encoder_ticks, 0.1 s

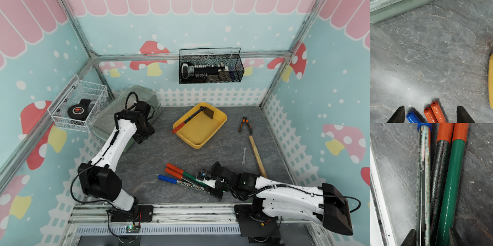R joints 64 58 29 -27 -4 -7, 108 -66 80, 20 53 -82, 95 -32 2, 31. L joints -13 90 89 -73 -7 -52, 325 250 202, 26 5 -96, 64 -76 13, 53. Camera -122 42 882, 62 0 -78, -1 -100 0
2773,2706,2377,1746,2003,1966,31,1898,3076,3058,1212,1971,1453,53

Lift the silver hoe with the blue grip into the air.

2779,2717,2368,1791,1993,1954,31,1898,3076,3058,1212,1971,1453,53
